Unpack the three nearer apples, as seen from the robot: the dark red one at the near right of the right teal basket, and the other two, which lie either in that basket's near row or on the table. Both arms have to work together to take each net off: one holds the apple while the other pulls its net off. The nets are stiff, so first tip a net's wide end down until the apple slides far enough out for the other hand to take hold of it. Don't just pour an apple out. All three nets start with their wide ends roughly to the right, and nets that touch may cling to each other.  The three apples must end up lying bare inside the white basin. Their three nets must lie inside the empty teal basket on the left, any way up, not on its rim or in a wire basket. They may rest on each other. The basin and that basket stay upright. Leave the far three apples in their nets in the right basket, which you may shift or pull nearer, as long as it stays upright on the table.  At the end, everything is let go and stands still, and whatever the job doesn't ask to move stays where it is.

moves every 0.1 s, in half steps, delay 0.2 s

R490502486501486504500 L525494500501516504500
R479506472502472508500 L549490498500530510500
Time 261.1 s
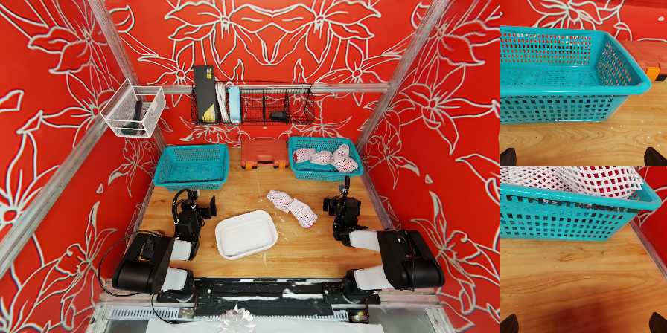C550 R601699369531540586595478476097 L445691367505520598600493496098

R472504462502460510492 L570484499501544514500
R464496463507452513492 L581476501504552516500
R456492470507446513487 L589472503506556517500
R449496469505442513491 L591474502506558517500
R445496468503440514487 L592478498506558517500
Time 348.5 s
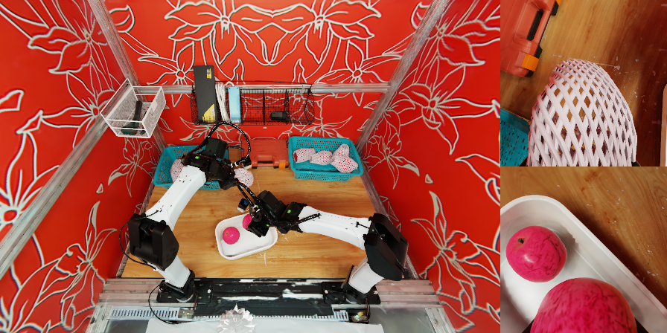C550 R497695336449582525545501589058 L480666375540581542543524413059

R498548499 L451470559520462479500
R496536501 L460472549518470481500
R498542499 L450470556518466481500
R494534499 L445468561520462481500
R492518500505498505500 L455472552519468483500
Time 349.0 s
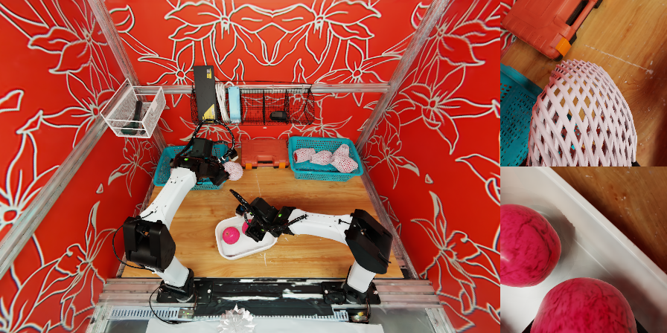C550 R497705335455586524548501588058 L470665382537577552561522424059

R492516500 L448472556519464483500
R492512500 L440472560520462481500
R491508498 L449472554519468485500
R495508497 L438476558519462485500
R495508497 L437480561519460483500
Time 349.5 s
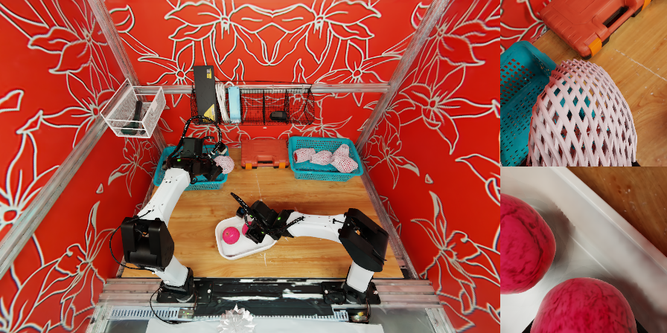C550 R497709336453585525548501588058 L459665389531572562578518440059

R497506497 L445484555518466487500
R499506494 L432492560515460486500
R499504494 L427496565515458486500
R497502495 L438500558514464488500
R499502494500498498514 L431506562512460489500
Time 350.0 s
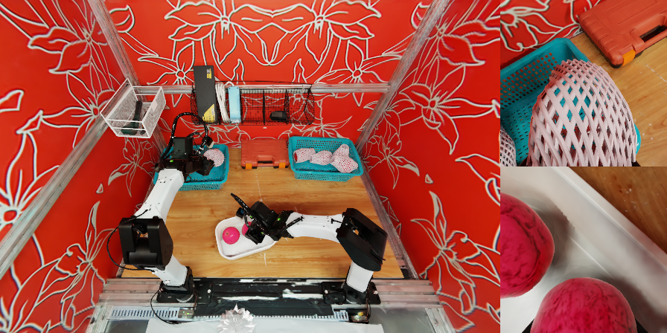C550 R496710336453584525548501588058 L450663395525566571589513457059

R499500494500498498514 L427504563513456486500
R499500496500498498508 L436502557512462489500
R499488496 L426500561514458488500
R501478498 L422496567516456488500
R501476498 L432490560517462492500
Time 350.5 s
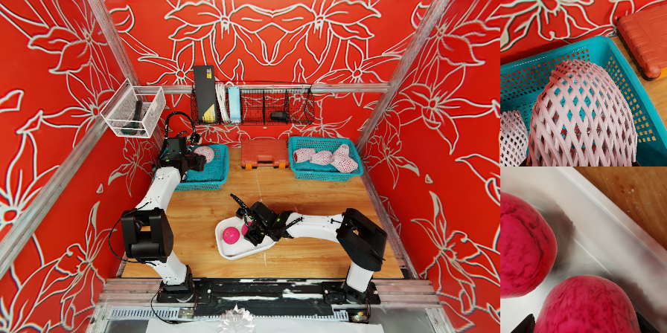C550 R496710335453585525548500588071 L438667402514565575598505478059

R500446500 L432492560517462492500
R500416500 L433490562517462492500
R500416500 L442486557517468494500
R502400500503500505500 L454504548514476497500
R509398494 L468520537512482499500
